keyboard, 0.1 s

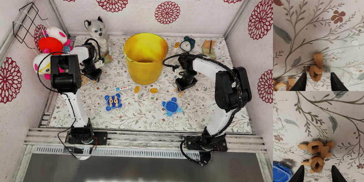R 263 832 478, 0 100 -2, 90 1 44, 42. L -266 852 559, 0 100 -4, 89 -1 -45, 39. Camera 873, -1 87 49, 100 1 0

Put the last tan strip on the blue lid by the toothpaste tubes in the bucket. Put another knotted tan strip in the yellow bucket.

R> f1 L> f1
